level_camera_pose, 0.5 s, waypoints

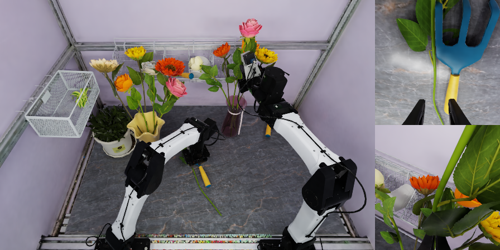R 207 469 676, -28 -1 96, 91 -32 26, 4. L 33 816 458, -1 100 -2, 94 1 35, 27. Camera 889, 0 77 64, 100 0 0
R552617419472499596591468526004 L508704364499600498594501535027

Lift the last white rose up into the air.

R550631426471507595590469530000 L508714363499600498594501534026
